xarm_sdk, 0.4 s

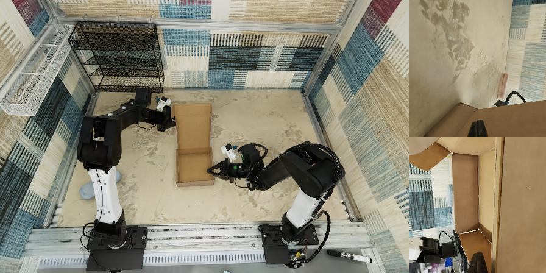R 237 -26 57, 18 91 -38, 0 -39 -92, 0. L 439 95 118, 14 -88 -45, 2 -45 89, 0. Camera -163 27 882, 57 -3 -82, -2 -100 3
right.set_servo_cartesian([236.6, -25.7, 57.0, -112.4, -3.8, -9.4])
right.set_gripper_position(0)
left.set_servo_cartesian([438.6, 95.3, 118.3, 116.8, -2.5, 7.6])
left.set_gripper_position(0)

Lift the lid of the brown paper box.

right.set_servo_cartesian([235.9, -25.7, 57.0, -112.4, -3.6, -9.3])
left.set_servo_cartesian([436.0, 96.3, 121.4, 116.5, -2.5, 7.6])
